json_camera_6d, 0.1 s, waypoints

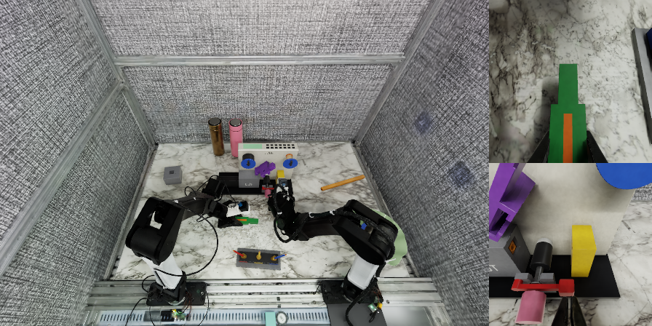R 148 125 927, 1 -49 87, 100 0 -1, 3. L -19 242 894, 71 47 52, -3 76 -65, 30. Camera 887, -1 -63 -78
{"right": {"position": [0.148, 0.125, 0.927], "rotation": [-0.005, -0.874, -0.486, 1.000, 0.002, -0.013], "gripper": 0.003}, "left": {"position": [-0.019, 0.242, 0.894], "rotation": [0.705, -0.447, -0.550, -0.026, 0.759, -0.650], "gripper": 0.030}}

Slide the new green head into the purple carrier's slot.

{"right": {"position": [0.148, 0.125, 0.927], "rotation": [-0.008, -0.877, -0.481, 1.000, -0.002, -0.012], "gripper": 0.002}, "left": {"position": [-0.019, 0.232, 0.886], "rotation": [0.692, -0.437, -0.575, -0.028, 0.779, -0.627], "gripper": 0.000}}
